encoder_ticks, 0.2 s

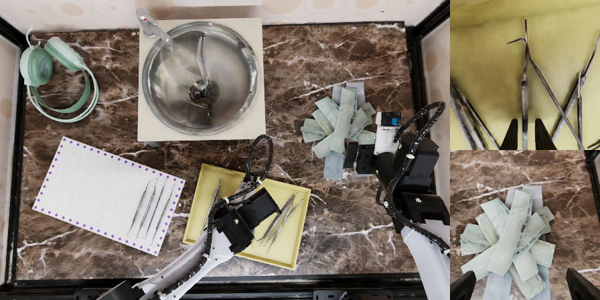R joints -5 89 54 -16 -3 -5, 401 -332 115, 63 0 -78, 1 -100 1, 94. L joints -55 118 79 -47 -3 -32, 229 -12 23, 8 -4 -100, -39 -92 0, 16. Camera 282 2 885, 13 1 -99, -1 -100 -2
1991,3056,2658,1869,2009,1992,94,1420,3385,2951,1508,2017,1679,16

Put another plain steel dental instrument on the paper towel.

1991,3056,2658,1869,2009,1992,94,1420,3393,2952,1508,2016,1678,16
